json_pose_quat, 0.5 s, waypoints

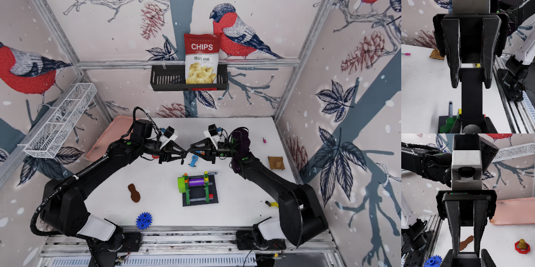R 275 -28 310, 6 100 0, 98 -6 -20, 21. L 271 15 279, -10 -96 -26, -98 5 19, 21. Camera -127 -58 881, 64 0 -77, -1 -100 -1
{"right": {"position": [0.275, -0.028, 0.310], "rotation": [0.534, -0.560, -0.430, -0.464], "gripper": 0.021}, "left": {"position": [0.271, 0.015, 0.279], "rotation": [0.490, 0.587, -0.533, 0.363], "gripper": 0.021}}

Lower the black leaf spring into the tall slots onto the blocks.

{"right": {"gripper": 0.032}, "left": {"position": [0.270, 0.016, 0.280], "rotation": [0.492, 0.583, -0.534, 0.364], "gripper": 0.000}}
